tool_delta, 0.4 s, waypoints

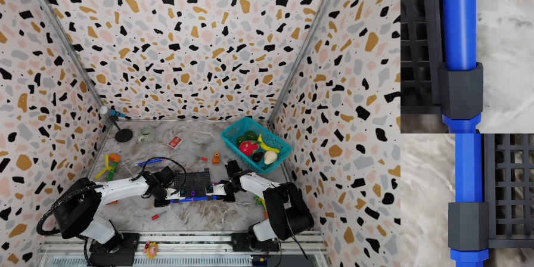R 100 867 309, -48 88 -4, -9 0 100, 16. L -153 866 289, 20 98 1, 7 -1 -100, 15. Camera 889, 1 76 64, 100 -1 0

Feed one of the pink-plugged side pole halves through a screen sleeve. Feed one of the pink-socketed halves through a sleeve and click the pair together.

R491501505500496501484 L491500503501497499485
